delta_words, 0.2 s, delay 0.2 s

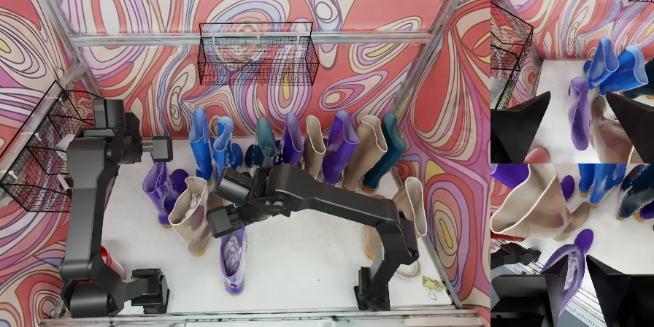R -23 612 339, -34 89 30, 87 18 45, 28. L -274 526 492, -2 71 71, 100 0 4, 86. Camera 874, -1 77 64, 100 1 0

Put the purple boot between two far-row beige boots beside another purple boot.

R right 18 up 53 away 4 tipaway 1 tipleft 1 open 42 L right 0 tipaway 0 close 1
